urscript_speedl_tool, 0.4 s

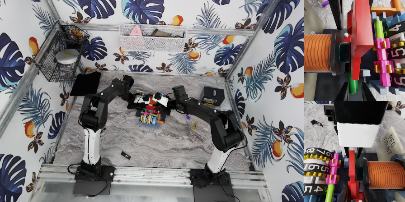R 43 807 505, -80 57 21, 23 -4 97, 21. L -43 846 522, 63 76 -15, -23 0 -97, 19. Camera 936, 2 83 56, 100 -2 0

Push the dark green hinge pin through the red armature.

speedl(in_tool([-0.004, -0.041, 0.004, 0.00, 0.00, 0.01]), a=5) # right
rq_move(196) # right
speedl(in_tool([0.000, -0.008, -0.109, 0.00, 0.00, 0.00]), a=5) # left
rq_move(205) # left
